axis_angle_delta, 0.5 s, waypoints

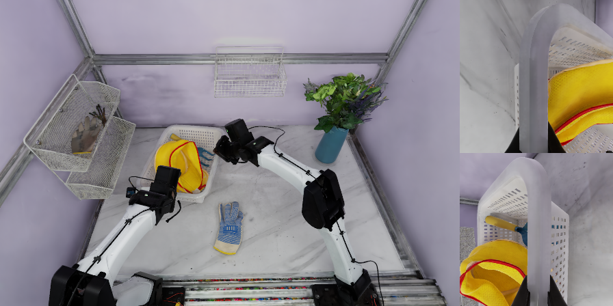R 480 102 153, 49 57 -66, -16 -68 -71, 16. L 309 281 137, 61 20 -76, 79 -13 60, 16. Camera -126 63 877, 64 -1 -77, -2 -100 0

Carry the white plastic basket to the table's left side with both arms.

right position: 0.5 4.1 -3.0; rotation: -0.02 -0.11 0.99 10.8; gripper: 0.0
left position: -1.5 2.5 -2.2; rotation: 0.20 -0.22 0.95 10.6; gripper: 0.0
